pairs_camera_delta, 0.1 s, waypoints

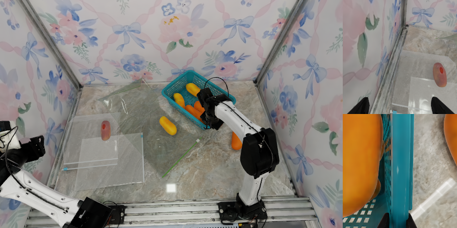R 208 49 937, 21 34 92, 72 58 -38, 18. L -500 97 658, -22 -38 90, 96 -24 14, 74. Camera 918, -1 -55 -84

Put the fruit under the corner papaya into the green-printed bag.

R: position x=+8 y=+19 z=-12 rotation rx=-1.4 ry=-0.1 rz=-1.1 grip=-5 | L: position x=+0 y=+0 z=+0 rotation rx=-0.4 ry=-0.2 rz=+0.2 grip=+1
